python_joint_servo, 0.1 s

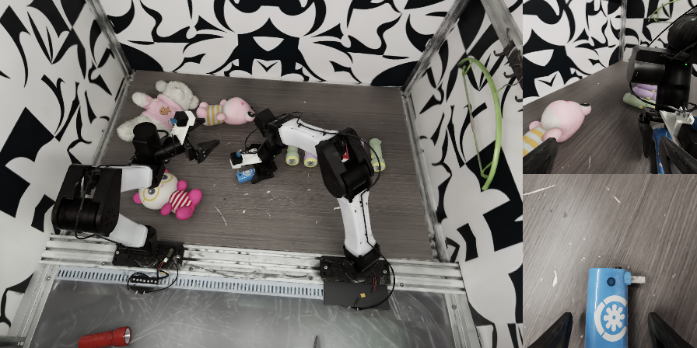R joints 38 123 88 -47 -30 -74, 294 24 28, -21 46 -86, 92 40 0, 65. L joints -3 83 25 51 51 6, 342 157 176, 59 -80 -9, -81 -59 0, 87. Camera -186 -24 918, 47 1 -88, 7 -100 2
right.servo_j([0.662, 2.152, 1.545, -0.820, -0.520, -1.292])
right.gripper.move(0.065)
left.servo_j([-0.050, 1.452, 0.437, 0.896, 0.887, 0.102])
left.gripper.move(0.087)

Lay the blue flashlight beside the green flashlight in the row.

right.servo_j([0.663, 2.161, 1.531, -0.813, -0.510, -1.273])
right.gripper.move(0.066)
left.servo_j([-0.050, 1.452, 0.437, 0.896, 0.886, 0.102])
